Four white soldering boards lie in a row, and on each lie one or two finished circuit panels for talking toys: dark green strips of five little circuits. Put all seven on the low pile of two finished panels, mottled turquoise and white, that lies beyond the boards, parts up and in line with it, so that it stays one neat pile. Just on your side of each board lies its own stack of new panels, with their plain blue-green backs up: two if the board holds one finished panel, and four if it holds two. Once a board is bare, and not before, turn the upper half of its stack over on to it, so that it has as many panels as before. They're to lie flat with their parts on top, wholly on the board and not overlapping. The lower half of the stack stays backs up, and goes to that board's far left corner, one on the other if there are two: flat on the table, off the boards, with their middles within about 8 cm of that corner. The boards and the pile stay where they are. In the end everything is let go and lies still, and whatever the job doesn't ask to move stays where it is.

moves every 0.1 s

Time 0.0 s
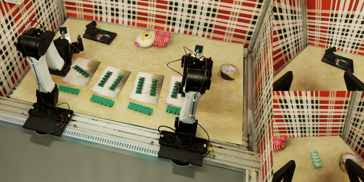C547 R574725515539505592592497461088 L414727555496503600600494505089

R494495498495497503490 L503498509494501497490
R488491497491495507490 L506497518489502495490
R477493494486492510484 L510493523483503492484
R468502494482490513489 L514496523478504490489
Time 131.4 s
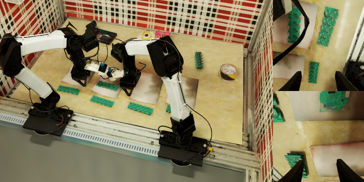C547 R493756488504600496537502593058 L440739487512599503485505401058

R524482493506496505500 L521519495502505504500
R535486484504496503500 L526526490501509506500
R525485491504497503500 L519520493501505504500
R524485492504496503500 L518519495501504503500
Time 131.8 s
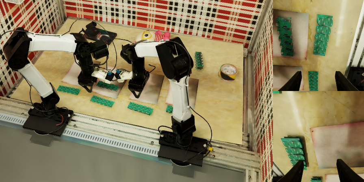C547 R502755483503600497536502593058 L447745484506600501475503403058

R526487490504496503500 L520519494501506503500
R536489483503496502500 L524525491501509505500
R526488489503496503500 L519519493501507504500
R524487491504496503500 L515514498502504502500
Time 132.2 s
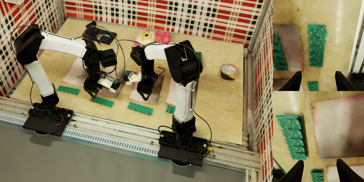C547 R512754478503600497535502594058 L452752480500600499465499406058

R527490489504495503500 L513510500502503500500
R536492482503496502500 L514512500502504501500
R526490488503496502500 L511509500501503501500
R524490489503495502500 L508504502
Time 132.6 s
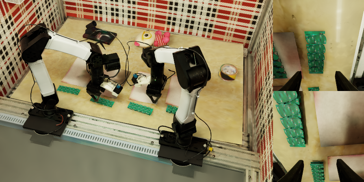C547 R522753474502600498535501594058 L455756479498600499463498407058

R528493486502494502500 L507499503
R538495479502495501500 L506498503
R527492485502495502500 L505498503
R523492486502494501500 L505498503
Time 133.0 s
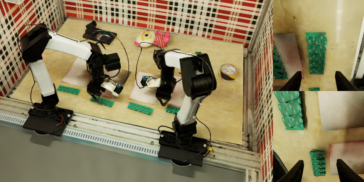C547 R532753469501600499534500594058 L455755479498600500463499407058

R522495486501494501500 L504499503
R525497482500495501500 L503500502
R523495484501495501500
R517495487501494501500
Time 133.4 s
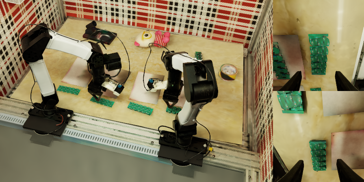C547 R539753466501600500534500594058 L456755480499600501462500407058

R510496490500495501500
R508497490500495501500
R507497491500496501500
R508498490500497501500
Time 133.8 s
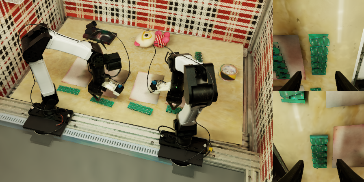C547 R542753464501600500532500595058 L456755480499600501462500407058

R508497491500497501500
R508498491500497501500
R507498491500497501500
R505497492501497501500
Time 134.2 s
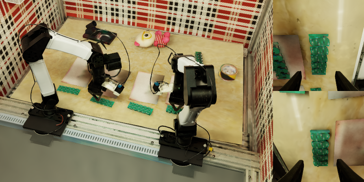C547 R545754462501600499532501595058 L456755480499600501462500407058

R503496494501497501500
R501496495501497501500
R500496496
R499496496
